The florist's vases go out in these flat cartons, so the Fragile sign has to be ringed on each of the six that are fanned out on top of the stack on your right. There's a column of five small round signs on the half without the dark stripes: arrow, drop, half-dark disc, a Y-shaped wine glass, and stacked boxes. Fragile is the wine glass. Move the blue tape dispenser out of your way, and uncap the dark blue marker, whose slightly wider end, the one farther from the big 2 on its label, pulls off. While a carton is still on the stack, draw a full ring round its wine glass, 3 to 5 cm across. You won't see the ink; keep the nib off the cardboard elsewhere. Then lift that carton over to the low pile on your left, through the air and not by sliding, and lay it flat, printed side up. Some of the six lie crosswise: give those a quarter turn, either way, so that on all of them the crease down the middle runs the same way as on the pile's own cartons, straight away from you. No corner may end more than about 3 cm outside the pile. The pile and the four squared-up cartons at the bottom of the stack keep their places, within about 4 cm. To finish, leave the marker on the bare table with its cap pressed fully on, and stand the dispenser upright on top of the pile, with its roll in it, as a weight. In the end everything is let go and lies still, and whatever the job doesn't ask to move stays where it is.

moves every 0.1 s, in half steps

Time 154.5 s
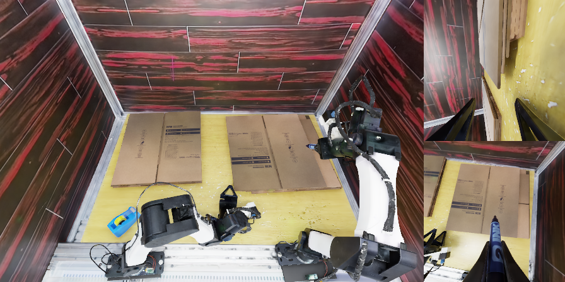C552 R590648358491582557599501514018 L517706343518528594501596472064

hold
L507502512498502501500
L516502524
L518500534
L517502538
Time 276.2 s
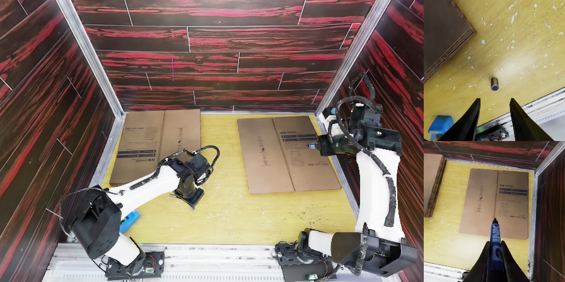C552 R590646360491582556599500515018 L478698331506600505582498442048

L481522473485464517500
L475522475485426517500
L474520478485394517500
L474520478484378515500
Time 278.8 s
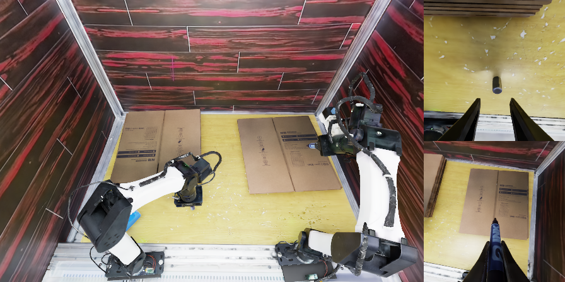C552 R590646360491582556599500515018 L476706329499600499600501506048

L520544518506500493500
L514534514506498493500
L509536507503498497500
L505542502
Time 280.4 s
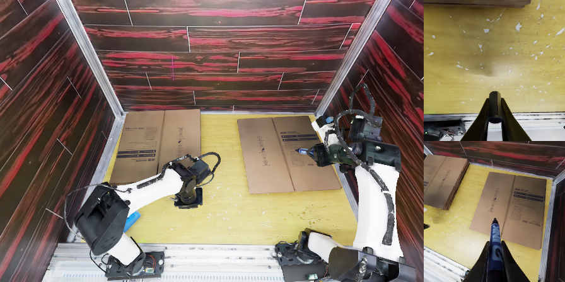C552 R580647353472576559594509533018 L478703327508600498600492504018

R412500453524448527490 L533422485503502443490
R412498453524448527490 L528432478502502439490
R415500454524450529490 L529434476501502437490
R417498454524452529490 L532430477502502435490
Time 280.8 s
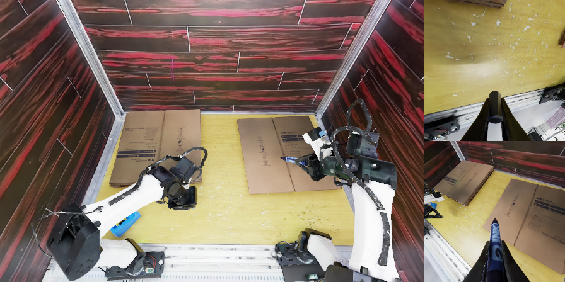C552 R568649345450565558583515554018 L479694323533594499594467505018

R419496453524452529490 L535426480504502434490
R419494455524454529490 L535424480504504434490
R419494455524454529490 L535422480506504433490
R419494455524452529490 L533420480506504433490
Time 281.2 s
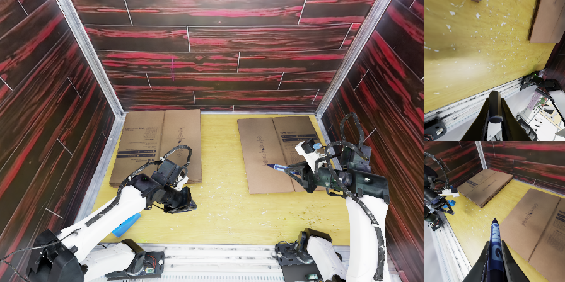C552 R558650337433552552568517571018 L481687319557582501582443506018

R419492455524454529490 L531416481507506432490
R420490456524454529490 L532412483507504431490
R423490458523456530490 L530412484507504431490
R424486459523458532490 L529408482507504431490
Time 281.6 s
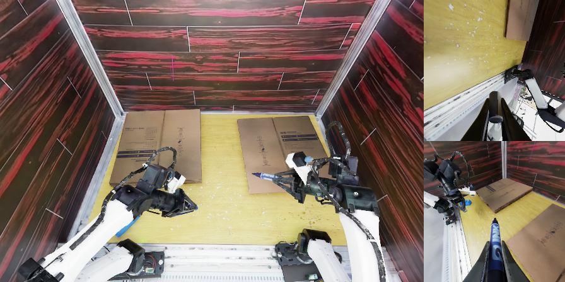C552 R546652330417538541549514586018 L483679315577563503563423506018

R424484459523458532490 L528404484509504430490
R425480459523460532490 L524402484509504432490
R426476461525460531490 L521402483510504434490
R428478455524460529490 L519404482512504437490
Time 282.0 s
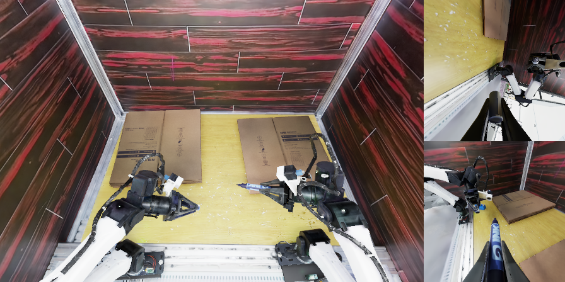C552 R534653321405522524526509596018 L485671313592540506539408506018

R429484453522460528490 L515404479514506438490
R454480471517474521490 L512418487513506452490
R463490476513480516490 L508428488512506459490
R468496478510484513490 L507436486511506463490
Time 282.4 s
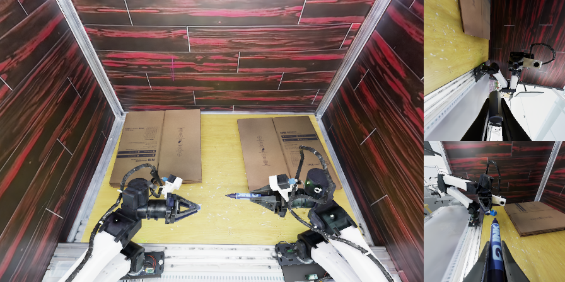C552 R526653315401511508508503600018 L487665310598520507520402505018

R465510471504480509490 L504448483511506468490
R470510480503484507490 L504450483512506471490
R472502490505490507490 L507442484515506473490
R474500493505492507490 L509444486514506475490
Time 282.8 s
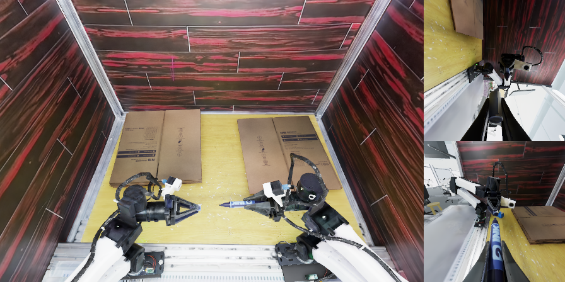C552 R522655310400508497497502600018 L487663309599511508510401505018

R474498495505494507490 L512446487514506477490
R478496498505496507490 L509452490513504480490
R485498500 L506458493515502483490
R486498501 L509462496514500486490
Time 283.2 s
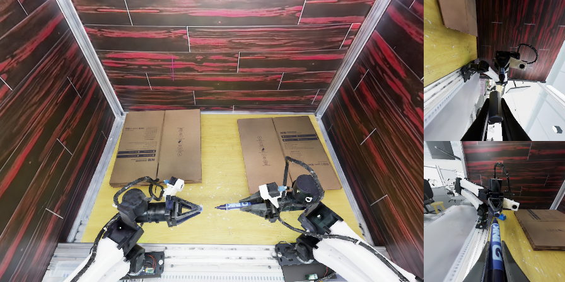C552 R519655309400506494494500600018 L489660308600505506505400504018

R484498502 L512466497513500488490
R479500502 L517470500512500491490
R483502505 L512472502512500491490
R488502507 L507470501512500491490
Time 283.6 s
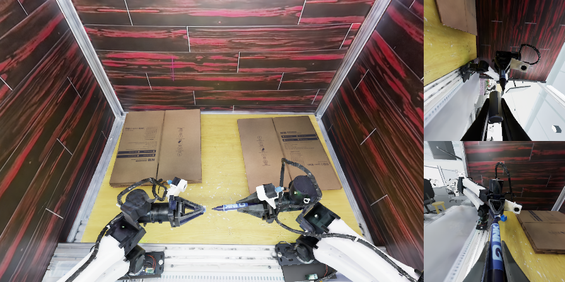C552 R517655308400506493493500600018 L491661308600505505505400505018

R494500507 L501464502513498488490
R495500504 L499464498514500488490
R496500501 L499466496513502490490
R496502501 L500468496513502490490
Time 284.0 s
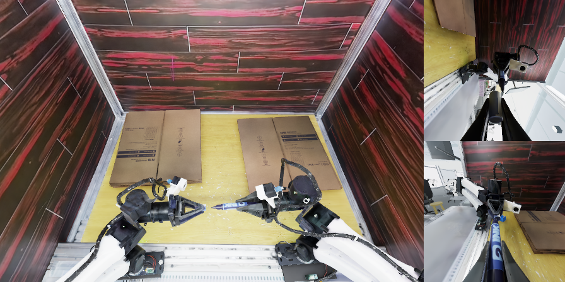C552 R516655309400505494494499600018 L491659308600504507503400504018

L500472496512502491490
L500476496509502494490
L499484496505502496490
L499490498
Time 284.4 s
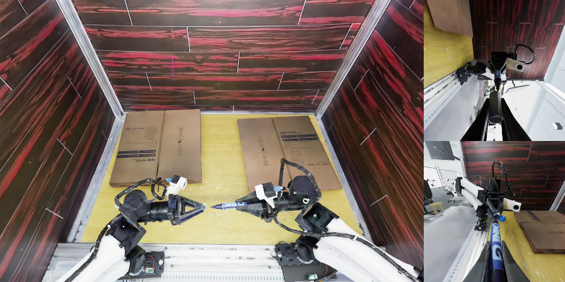C552 R516655309400505494494500600018 L491658308600501507501400501018

L500492500
L499494498
L499494498
L499496498
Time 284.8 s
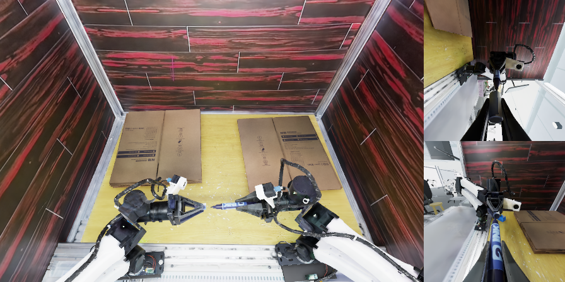C552 R516655309400505494494500600018 L491657308600501506501400501018

hold
hold
hold
hold
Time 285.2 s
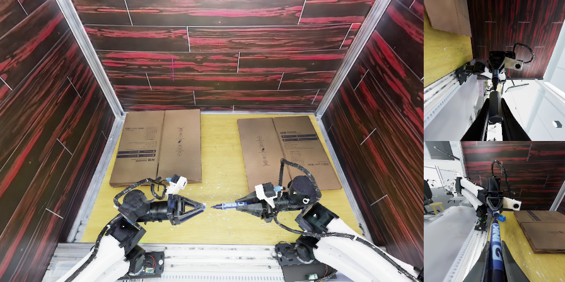C552 R516655309400505494494500600018 L491656308600500506500400500018

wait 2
R498502501 L503500497
R496502501 L506500493
R494502500 L507498495
R494500500 L508500499
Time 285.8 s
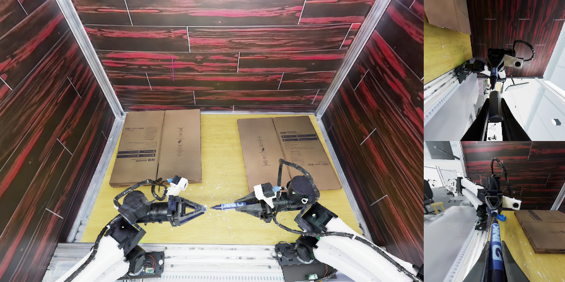C552 R515656309400506494494500600018 L492656306600500504500400500018

R492498501 L509502505
R493496503 L509502507
R491496504 L512502508
R491494504 L513500510
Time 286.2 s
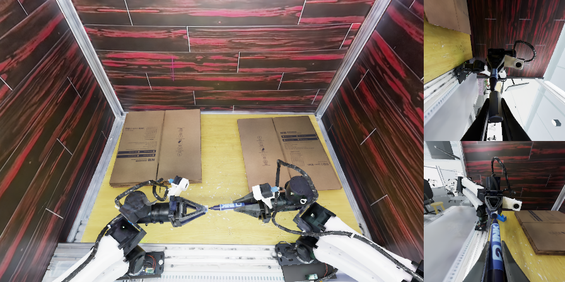C552 R514655309400505493493500600018 L493656306600501504501400501018

R488496503 L516498507
R485498506 L516494507506496498490
R485496506 L514490507507496495490
R485494506 L516488507507496495490
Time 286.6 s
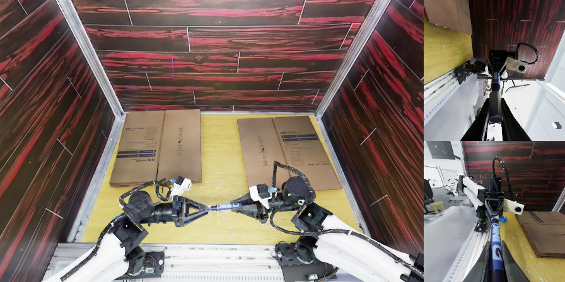C552 R512656309400505493493499600018 L495657307600501505501400502018

R486494501 L516490502505498496490
R487492499500500500490 L517492500504500499490
R488492496498498501490 L516496496502502499490
R490492496498496501490 L513498495500504500490
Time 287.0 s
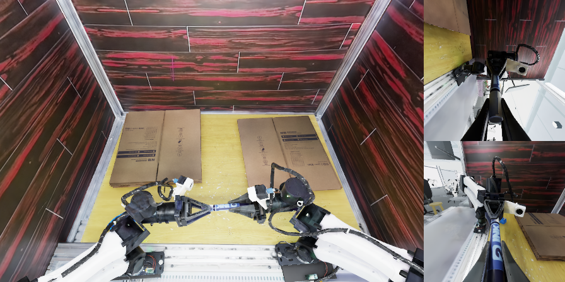C552 R510655308400504494494498600018 L497656307600501505501400501018

R488490492 L512500491500506500490
R487488490500494500490 L513500488500508500490
R487486488501492502490 L516502485501510502490
R483484483501490502490 L517502484499510503490
R482482481503488503490 L520502481499512503490
R481482480503488503490 L522502478499514503490
R481482480503488503490 L522502478499514503490
R480482482503488503490 L522502478499514503490
R484486487501492502490 L516502485501510502490
R488490492500494500490 L512500491500506500490
R492492497500496500490 L509500494502504499490
R492494497 L509500494
R496496501499500498490 L504500499502502499490
R500500504497502497490 L501498502504498499490
R501502508 L500498504
R503502507497502497490 L499498507
R503504507497504497490 L499498507504496499490
R502504506 L500498504
R502504506497502497490 L499498503
R502504506496502495490 L500500504
R502504506496502495490 L500500504
R502504506 L500502504
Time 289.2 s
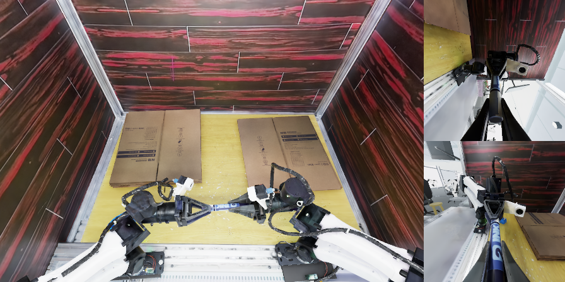C552 R510655308400504494494499600018 L497656307600501505501400501018

R500504506 L500500504
R500504504
R501504504
R501504504
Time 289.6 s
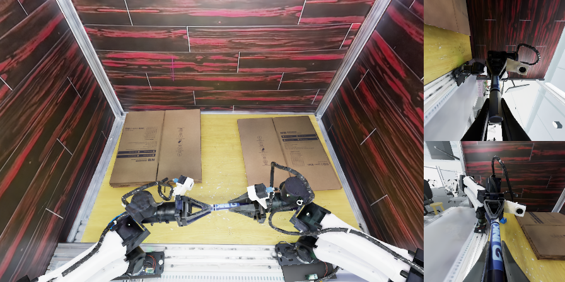C552 R510655309400505494494500600018 L497656307600500505500400500018

R501504504
R501504502
hold
hold
R501506497499498498490 L500508494498504501528
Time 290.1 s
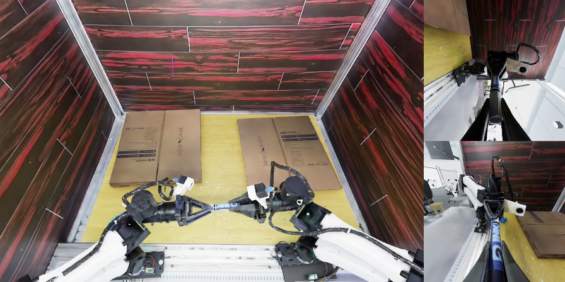C552 R511655309400506494494500600018 L497656307600501505501400500020

R501508493497496497490 L499512487495508504528
R518508491497494497490 L471518481496510506523
R534498489503492501490 L444526477495512509500
R539500500507500501490 L429528496503502512507
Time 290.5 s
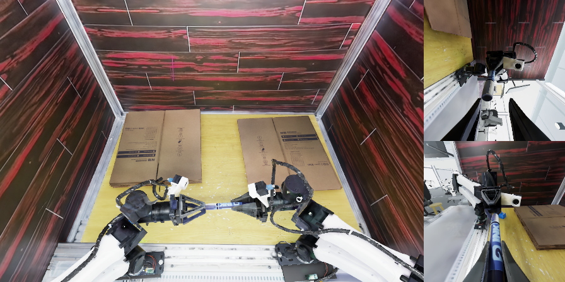C552 R514658311401510497497505600018 L491656308600500509500400497046

R536502503511502500490 L435534509509496518507
R504526511512508493490 L451546524510490526515
R478548522514514486490 L461546537512484530511
R474542517513510488490 L478526520511492522506
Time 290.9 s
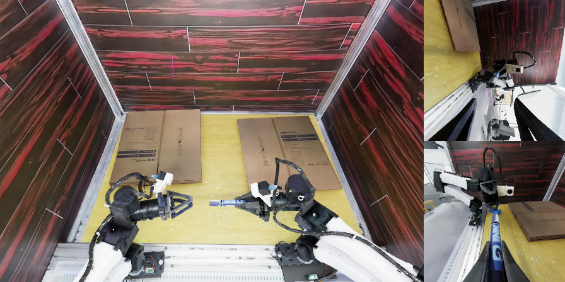C552 R515663314401516504504503600018 L482660315597508521511401487061

R464546519514512486490 L478522526513490521511
R456542520514512488490 L477524533513488521511
R451536513516510491490 L474518538512484519506
R451536517516510491490 L471518542513482521512
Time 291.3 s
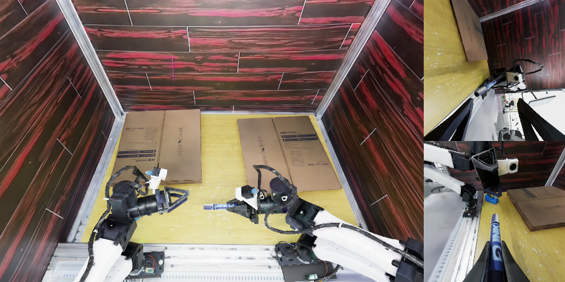C552 R510675316405531508510505599018 L478663321594515531522404480075

R448536521517512493490 L470518544515480522512
R447524517516510498490 L468518545513480523506
R437518514517506500490 L464526545513480527508
R426510514517504504490 L458532540512482530507
